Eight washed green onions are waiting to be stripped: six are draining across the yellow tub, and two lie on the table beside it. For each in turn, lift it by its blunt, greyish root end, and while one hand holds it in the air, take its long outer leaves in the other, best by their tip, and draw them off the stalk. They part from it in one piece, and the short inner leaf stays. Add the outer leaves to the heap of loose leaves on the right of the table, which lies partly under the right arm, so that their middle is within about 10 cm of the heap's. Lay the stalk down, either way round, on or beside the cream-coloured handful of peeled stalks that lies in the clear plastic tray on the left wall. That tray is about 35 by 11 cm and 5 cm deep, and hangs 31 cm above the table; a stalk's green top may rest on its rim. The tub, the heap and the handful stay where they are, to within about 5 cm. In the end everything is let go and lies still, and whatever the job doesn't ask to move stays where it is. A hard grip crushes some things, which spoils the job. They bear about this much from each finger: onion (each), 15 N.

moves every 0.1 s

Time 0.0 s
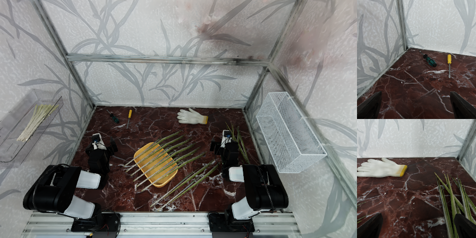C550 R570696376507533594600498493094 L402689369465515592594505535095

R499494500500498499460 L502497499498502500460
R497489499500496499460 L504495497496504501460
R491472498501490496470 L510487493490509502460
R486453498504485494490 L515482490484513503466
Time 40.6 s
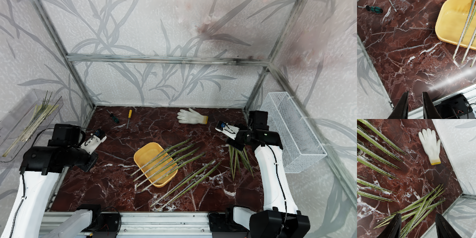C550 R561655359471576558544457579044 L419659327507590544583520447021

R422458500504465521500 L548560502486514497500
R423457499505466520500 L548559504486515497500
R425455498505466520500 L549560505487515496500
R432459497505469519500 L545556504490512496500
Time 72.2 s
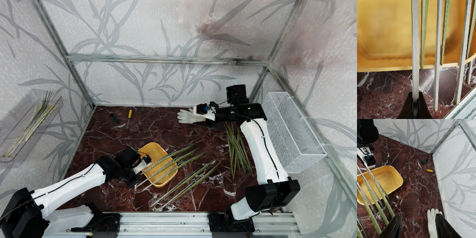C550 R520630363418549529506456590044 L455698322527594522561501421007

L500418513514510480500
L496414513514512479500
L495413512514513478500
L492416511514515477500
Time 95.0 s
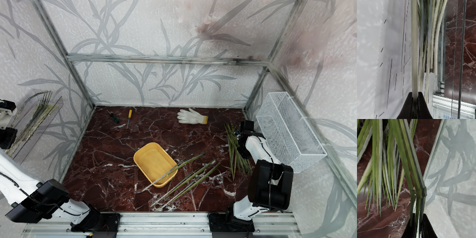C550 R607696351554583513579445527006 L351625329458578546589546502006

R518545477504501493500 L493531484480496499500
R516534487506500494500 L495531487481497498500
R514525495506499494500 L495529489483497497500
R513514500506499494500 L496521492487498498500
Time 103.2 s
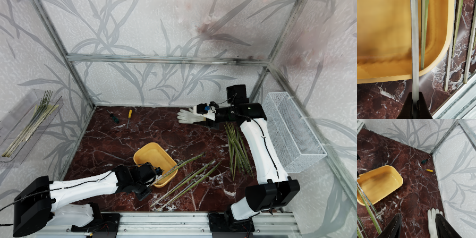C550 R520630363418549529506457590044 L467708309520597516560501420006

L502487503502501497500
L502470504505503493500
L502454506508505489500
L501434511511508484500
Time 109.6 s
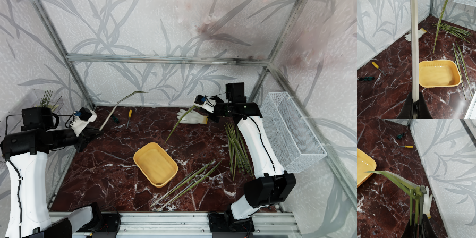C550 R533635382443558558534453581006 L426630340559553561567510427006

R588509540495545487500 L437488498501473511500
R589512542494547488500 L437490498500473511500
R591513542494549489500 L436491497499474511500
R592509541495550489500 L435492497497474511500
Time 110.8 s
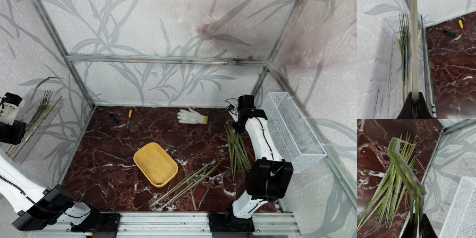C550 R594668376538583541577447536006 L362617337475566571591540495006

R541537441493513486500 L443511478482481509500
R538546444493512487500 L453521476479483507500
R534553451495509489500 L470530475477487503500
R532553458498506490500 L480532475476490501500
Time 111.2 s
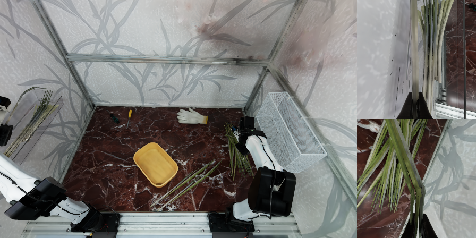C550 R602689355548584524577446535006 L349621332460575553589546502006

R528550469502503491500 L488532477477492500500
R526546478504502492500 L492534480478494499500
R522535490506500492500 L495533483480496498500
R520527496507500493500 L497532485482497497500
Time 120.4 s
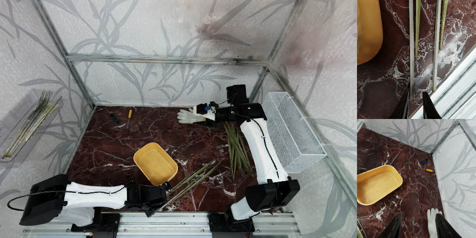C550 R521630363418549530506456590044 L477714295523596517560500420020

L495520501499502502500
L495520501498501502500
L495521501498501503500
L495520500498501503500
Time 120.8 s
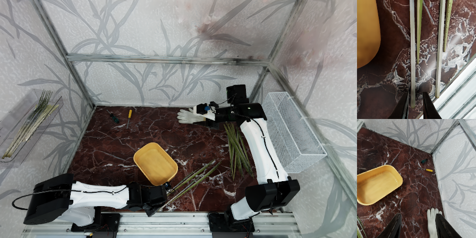C550 R521630363418550530506456590044 L477717296522596517559501420021

L496520499498501502500
L495519499498501502500
L495519500498501502500
L494517499498501502500
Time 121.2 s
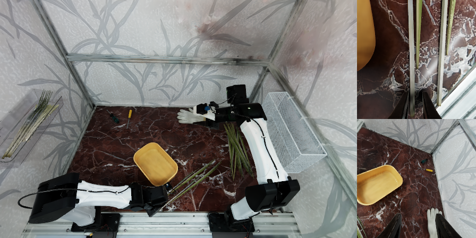C550 R521630363418550530506456590044 L478720297523596517559501419021

L493515499498501502500
L493513498498501503500
L492512498498501503500
L492512497498501503500
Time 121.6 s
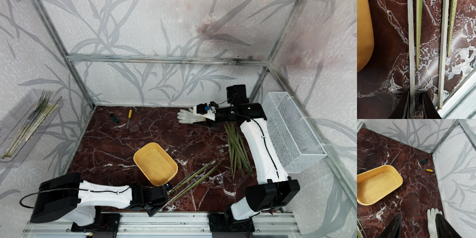C550 R521630363418550530506456590044 L478720297523596518559501419021

L492511498498501503500
L500500500500500500500
hold
hold
hold
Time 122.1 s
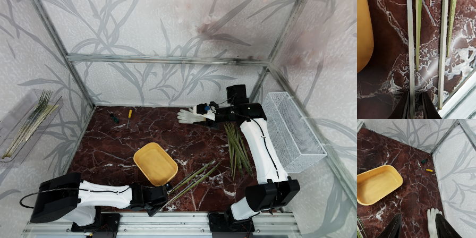C550 R521630363418550530506456590044 L479720297523596518559501419021

L500500500500500500486
L500500500500500500486
L500500500500500500494
hold
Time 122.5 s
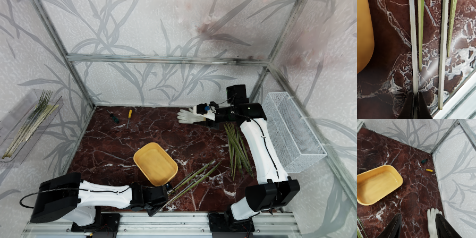C550 R521630363418550530506456590044 L479720297523596518559501419006

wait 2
L500494500500501499500
L500487500501501498500
L500467502503503495500
L502448504505504492500
L503426506508507488500
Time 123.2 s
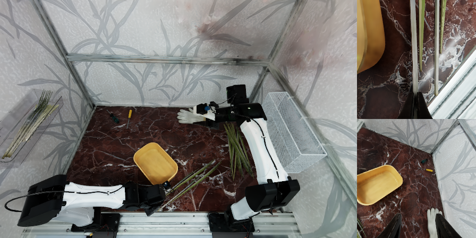C550 R521630363418550530506456590044 L478711297529594519557499418006

L503414508509508487500
L494410513510508487500
L486412517511508489500
L474419523511508489500
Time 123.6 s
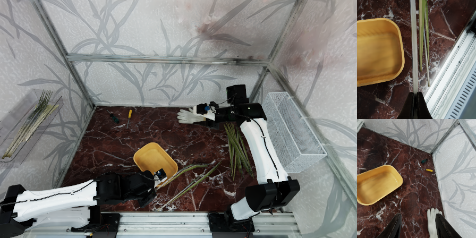C550 R521630363418550530506456590044 L478682303547584528552498415006

L468423526510509489500
L460430531510510488500
L458433533510511486500
L457438532510514485500
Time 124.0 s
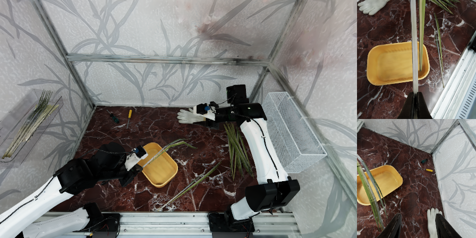C550 R521630363418550530506456590044 L462660319556573539557500418006

L461439530511517484500
L469442524511520483500
L477444520512522483500
L487453513510522484500
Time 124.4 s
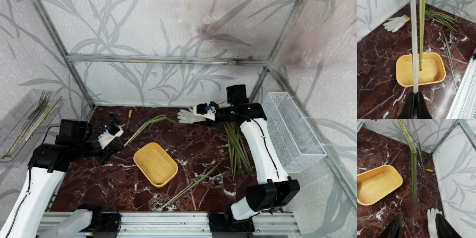C550 R521630363418550530506456590044 L445644333565562543555500417006

L492458508510520485500
L499466500509517488500
L502471496508513490500
L507480493506510492500
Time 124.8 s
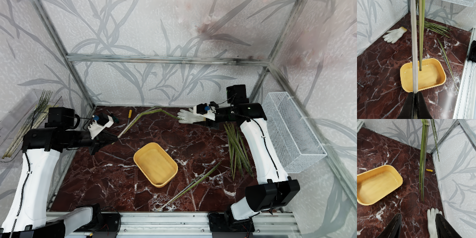C550 R521630363418550530506456590044 L441637337574555539547501411006

L507485493505508493500
L507488494504506495500
L506489496503504495500
L506489497503504496500
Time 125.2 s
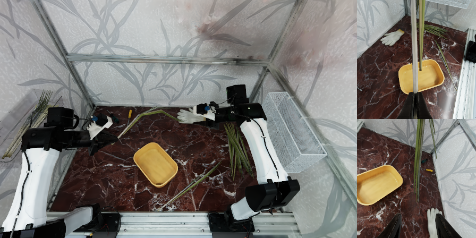C550 R521630363418550530506456590044 L442636336576553537544501410006

L505489498503503496500
L504491498503503496500
L503494499502502497500
L501497499
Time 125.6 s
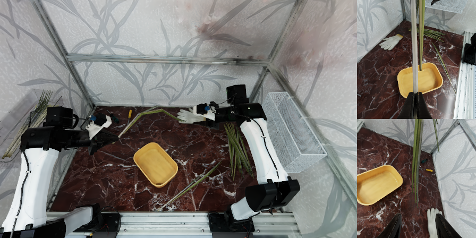C550 R521630363418550530506456590044 L443634336579549536541501409006

hold
hold
hold
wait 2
R495504501
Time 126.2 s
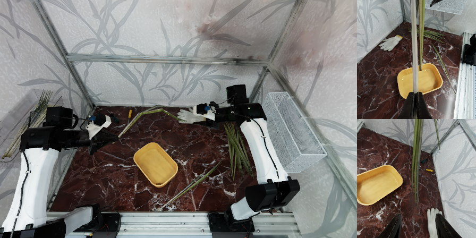C550 R520630364418550530506456590044 L443634336579549536541501409006

R491507502499500500500
R479516506498501500500
R470520509498502501500
R467522511499503501500
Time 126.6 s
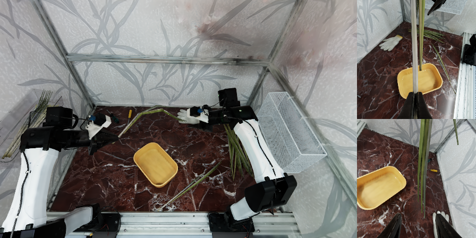C550 R514637364418551526505461592044 L443634336579549536541501409006

R470518514500504501500
R478508515502505502500
R485504514503504502500
R492502512503503501500
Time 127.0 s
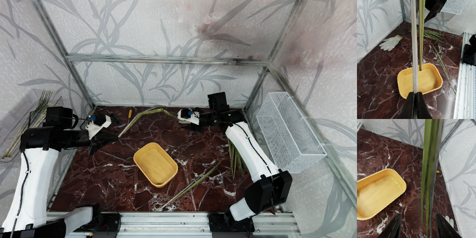C550 R507642366418551527507462592044 L443634336579549536541501409006

R496501509502502500500
R497500507502501500463
R497501505501501500463
R497501504501501500481
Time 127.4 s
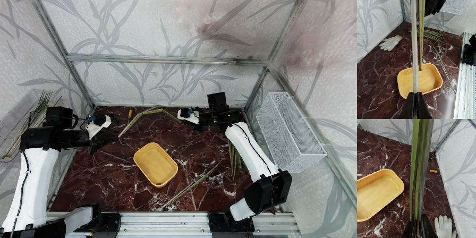C550 R507641367418550529509461592007 L443634336579549536541501409006

R497501504
R498502504
R499502503
R500502503
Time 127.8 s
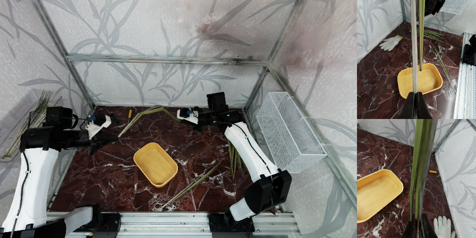C550 R506641367419550530509460591007 L443634336579549536541501409006

R500502502
R500502501
hold
hold
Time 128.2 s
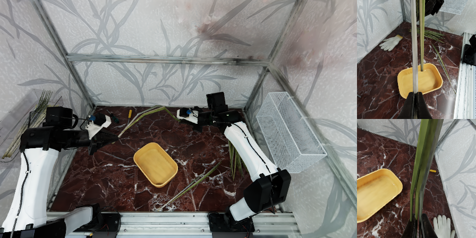C550 R506642368419550530510460591006 L443634336579549536541501409006

hold
hold
R505499502500501499500 L497500501500498501500
R511497505500504498500 L494499501500497502500
R528493513501511495500 L486496502500493503500
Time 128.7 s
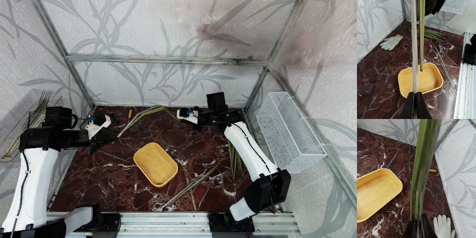C550 R507642368420551531510460591006 L442634336578550538542502409006

R543489520502516492500 L478493502501489504500
R565483531503526488500 L467491503501484505500
R577480535504531486500 L460490503502481507500
R584487537501537485500 L452488503502478508500
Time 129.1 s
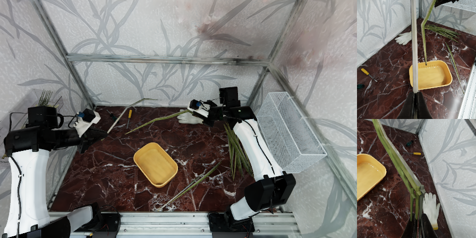C550 R525637378435557551528455585006 L431630338567552553558506419006

R587495538498541486500 L448487502502476509500
R587503538495545488500 L444487502501474510500
R586507538494547490500 L442488503500473510500
R587506537495548491500 L441490503499474510500
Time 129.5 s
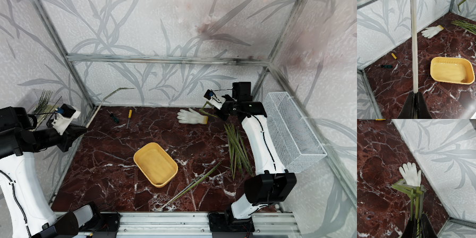C550 R550639389469565569556454569006 L413623339543555572578517440006

R588503537496549492500 L439492503497473510500
R589500536497549492500 L438493502496474510500
R590499534497550491500 L437493500495473510500
R588505522495550490500 L436493497494474509500
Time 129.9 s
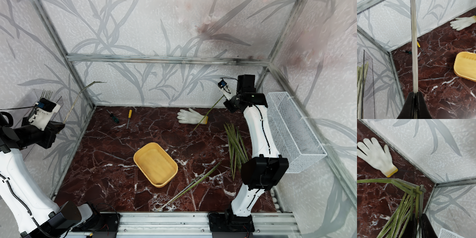C550 R575641402508570571577451540006 L395619340515559579589527463006

R587512510493550490500 L435494494493474509500
R574528477488544489500 L434495492492475509500
R562538451484537488500 L435497489491475509500
R544544428481529489500 L435497487490476510500
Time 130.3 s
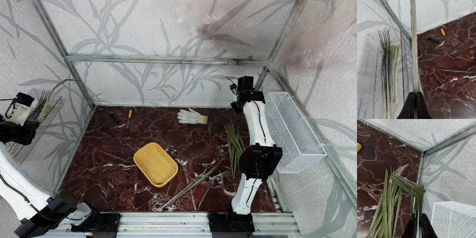C550 R594656398539578549583447517006 L375615338488564576592537484006

R533536419483522489500 L435497485489476510500
R526526419487518489500 L439503482486477509500
R525524422489516489500 L443510480483478508500
R523533431491514490500 L456521479480482505500
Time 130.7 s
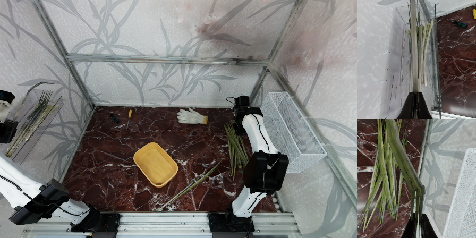C550 R598672372551582524582444516006 L358614334466570563589545498006

R522542437492512491500 L466526478479485503500
R520549445495509492500 L478530478479488502500
R519551452498507493500 L484530480480491502500
R517548464502505493500 L489531482481493501500
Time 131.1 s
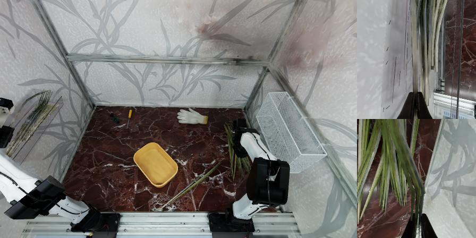C550 R601695350556583507581444519006 L351622328459580544589546500006

R516545475505504494500 L493530484482495501500
R514535486507502494500 L496523486485496501500
R514527493507501495500 L497518488487497502500
R513513500507501495500 L498511490491497502500
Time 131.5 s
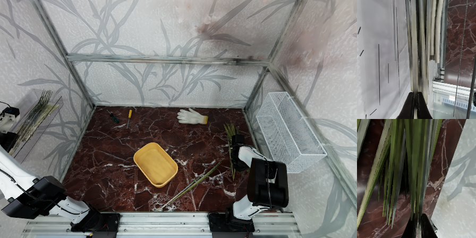C550 R603710342557582506581443516006 L349630325458586531589545497006

R512506503505500495500 L499509493493498502500
R509500503503500495500 L500505495495499502500
R508498501501500496500 L501504497497500501500
R508497499500500496500 L501502498
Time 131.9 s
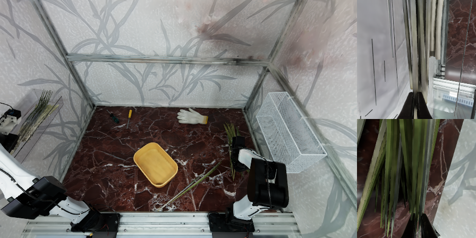C550 R604712343558581511580441513006 L349631323458586527589545496006

R507497497499500497500 L501502499
R507498496498500497500 L501502499
R507497495497501497500 L501502499
R506497496498501497500 L501502499
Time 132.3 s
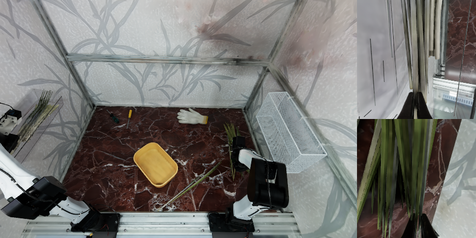C550 R605711343559580511579440513006 L349631323458587527589545495006

R504498497
R502499498
R501499498
hold
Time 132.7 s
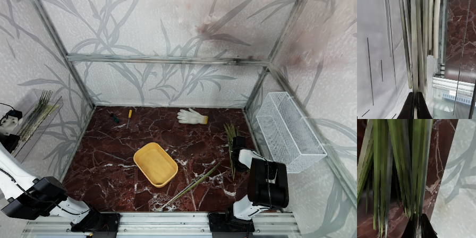C550 R605711342561579510578439514006 L350631323458587526589545495006

hold
hold
hold
hold
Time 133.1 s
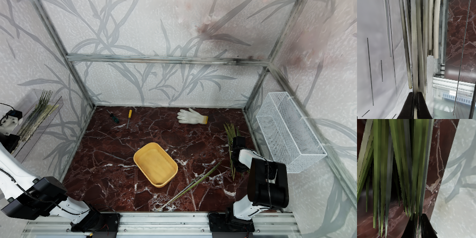C550 R605711342560579509578439514006 L349631323458587526589545495006

hold
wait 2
R498496501501499501539 L503494501503501502516
R497492502501498501539 L506488501505502503516
R494482503502494503521 L516472503513505505509
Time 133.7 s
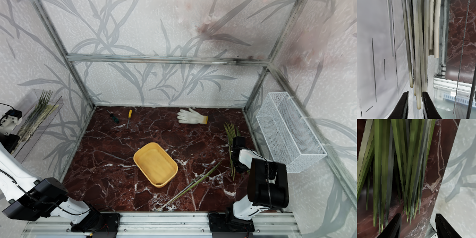C550 R605711341560579509578439515044 L350630323456585528588547496021

R490472505504491505500 L525458506519508506500
R483458509506486507500 L549461511525510500500
R477450511506482510500 L570468514528512495500
R467446512506477512500 L587492512524513487500
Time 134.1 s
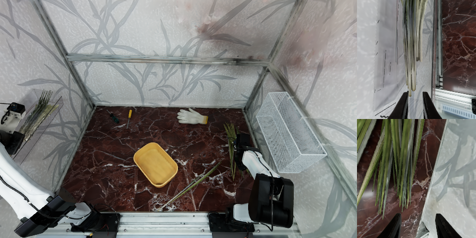C550 R603698343555581520579441520044 L366619324457575550586551497021

R460445511505473514500 L591509512520512482500
R451450510504469516500 L583527506512511482500
R445453510504466517500 L575537501506510483500
R440459510505464518500 L566545492498509487500
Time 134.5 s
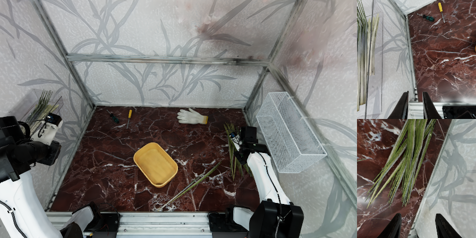C550 R592680347538584539578448536044 L397629323481574564590538482021

R437461510505463518500 L559549486494508491500
R435462511506463519500 L553552482491506495500
R433461512507463519500 L549554481490503496500
R433460512508463519500 L546554481489500498500
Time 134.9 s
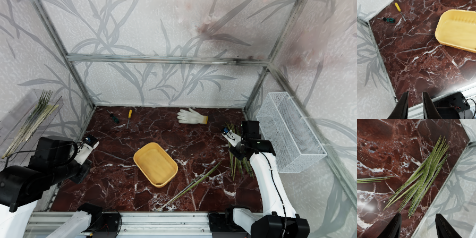C550 R576669351510585552570457557044 L421647315504582557583529452021

R432458511509463519500 L543554481489496499500
R432457511509463519500 L543554481490494499500
R431458511509463520500 L545554482490495499500
R431459510508462520500 L551554484490497498500
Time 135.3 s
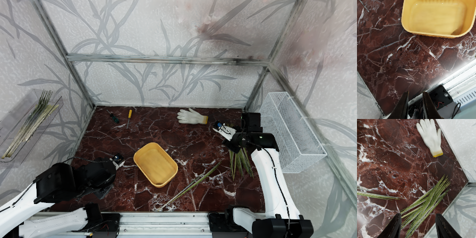C550 R560657356480580557555461574044 L438666306509590543575523438021

R431458508509462520500 L557554485490500496500
R431456507509462520500 L563554484490503495500
R431455505510462520500 L568554481489507494500
R435456504509464519500 L571555479488509493500
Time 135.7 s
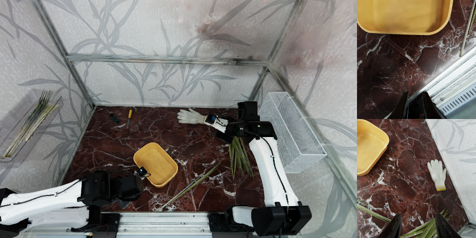C550 R543645361450570552535462586044 L455685300510594532568516429021

R438458502508466519500 L573556478487511493500
R445461500507469517500 L567553479489509492500
R450465498507472516500 L563551480490508493500
R458470495506476514500 L551544484493506493500
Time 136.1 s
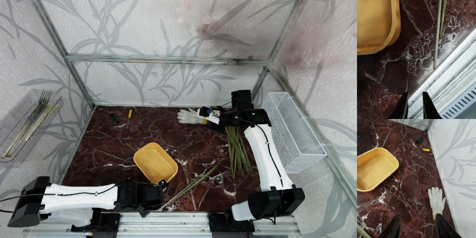C550 R529636365431559541517459589044 L474702293516597520560506420021

R464474494505479513500 L542538488495503495500
R472479493503483510500 L528527492497501496500
R477483493502486509500 L519520495498499497500
R483488493501490507500 L509512497
